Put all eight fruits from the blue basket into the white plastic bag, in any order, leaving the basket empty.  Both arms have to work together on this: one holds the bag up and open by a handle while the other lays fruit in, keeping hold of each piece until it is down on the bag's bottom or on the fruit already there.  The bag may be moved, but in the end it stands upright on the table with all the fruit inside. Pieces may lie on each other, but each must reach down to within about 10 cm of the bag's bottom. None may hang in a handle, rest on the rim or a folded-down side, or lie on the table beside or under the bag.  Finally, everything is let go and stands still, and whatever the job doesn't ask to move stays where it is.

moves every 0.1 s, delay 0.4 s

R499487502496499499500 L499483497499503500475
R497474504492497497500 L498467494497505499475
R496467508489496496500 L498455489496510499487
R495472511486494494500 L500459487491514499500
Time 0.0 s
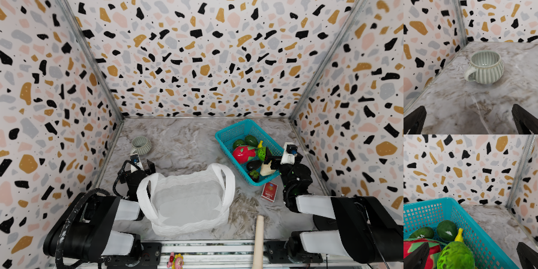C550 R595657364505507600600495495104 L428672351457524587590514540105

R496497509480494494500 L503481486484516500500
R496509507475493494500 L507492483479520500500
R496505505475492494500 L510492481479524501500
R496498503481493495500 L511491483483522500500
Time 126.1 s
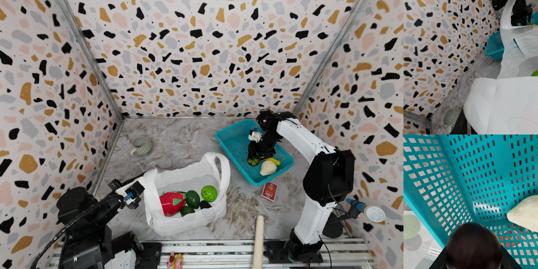C550 R564664355478597496596523515051 L460624314554517583562558447006

R449428508528496513490
R449429507529496513490
R449428506529496513490
R448425506530495514490
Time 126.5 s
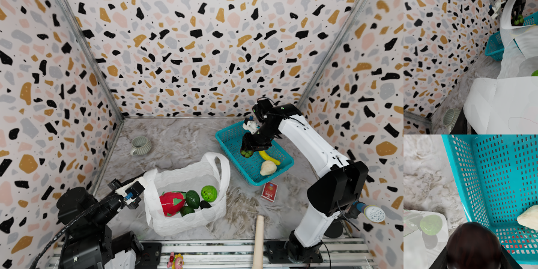C550 R551648356471595512594525524051 L460624314554517583562558447006

R447424504530494514490
R448423501531494514490
R464436503525496513490
R463438500525495513490
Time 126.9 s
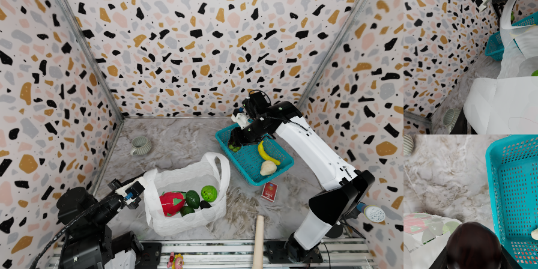C550 R535634354463589527589526537051 L460624314554517583562558447006

R459435496526494512490
R456434491528492512490
R453436485528490511490
R460447488526492509490
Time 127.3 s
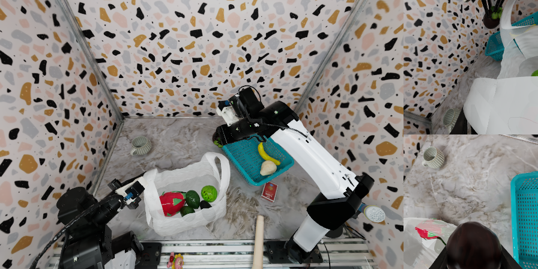C550 R521624352455581537584524549051 L460624314554517583562558447006

R465451486525491507490
R465453483526490506490
R466455481525490505490
R468462479523489503490
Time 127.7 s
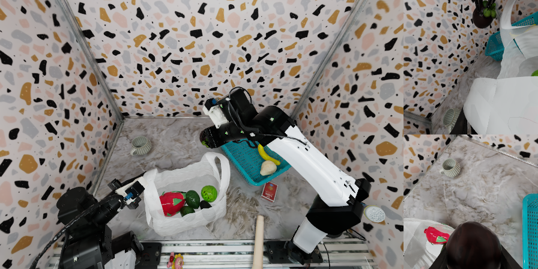C550 R507616345449574544577517562051 L460624314554517583562558447006

R471468477522488501490
R476471483519490501490
R478479482517488498490
R479487480516487495490
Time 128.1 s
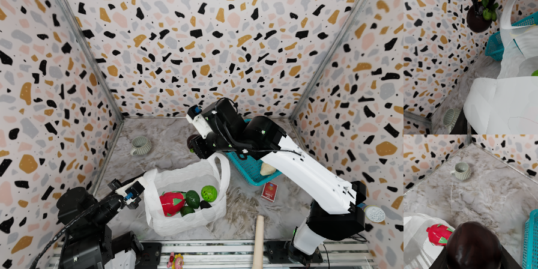C550 R497613335446570547568504573051 L460624314554517583562558447006

R484487486513490497490
R487493484511489495490
R490497484510487492490
R491505482509484489490
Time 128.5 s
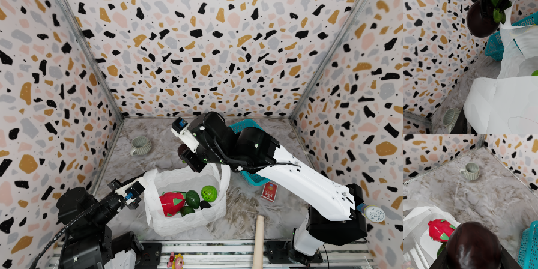C550 R491614327446570547556489582051 L460624314554517583562558447006

R490511479507482487490
R493517481505481487490
R495520483503480488490
R496524485500479489490
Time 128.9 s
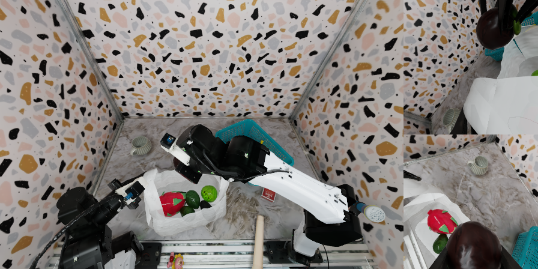C550 R488620320450575543542478588051 L460624314554517583562558447006

R496530486497478489490
R494522490497482493490
R493525493495483495490
R494527495494484497490
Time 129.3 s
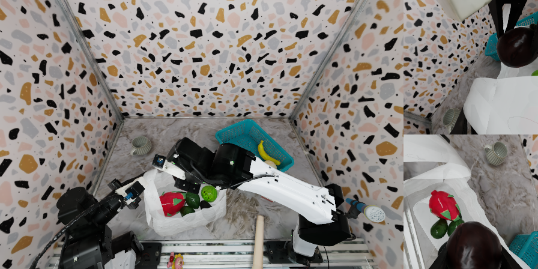C550 R488630314458584535521472594051 L460624314554517583562558447006

R495528497494485498490
R491531499492488499490
R486532498490491502490
R483536496488492502490
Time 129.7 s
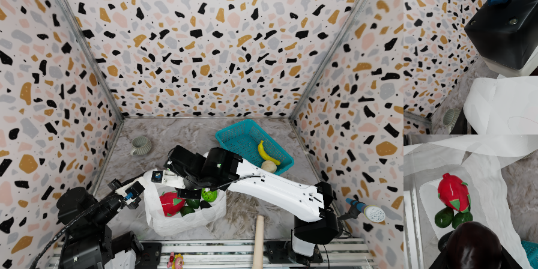C550 R489641310465591522502477597051 L460624314554517583562558447006

R483537494486499503490
R481534494485505504490
R481524494488507505490
R479522492487513505490
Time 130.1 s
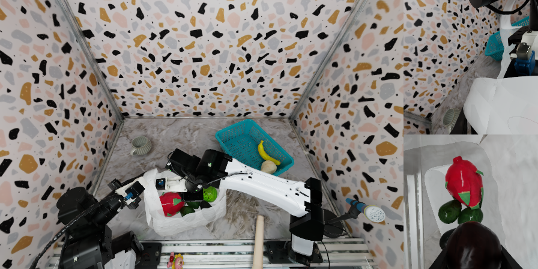C550 R491655309472596509493489599051 L460624314554517583562558447006

R479521490487518505490
R478523488486522504490
R478524486486524502490
R476523485486525502490
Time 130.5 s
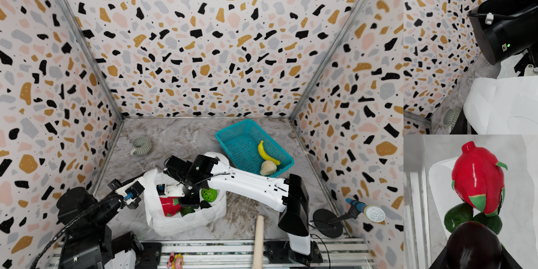C550 R489668307477597498498502600051 L460624314554517583562558447006

R476522482487526502490
R477521482488526502490
R480523483489524500490
R485521487491518499490
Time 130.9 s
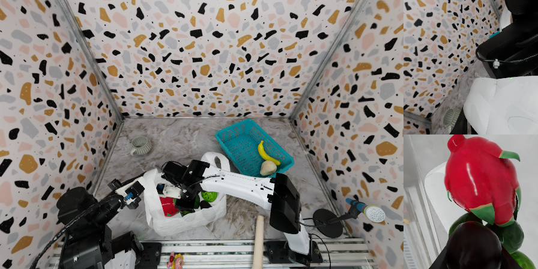C550 R486678304479597491521514597051 L460624314554517583562558447006

R489524487491515498490
R491528487492512497490
R492532486493510497490 L498501501
R492532487494507497490 L498502501
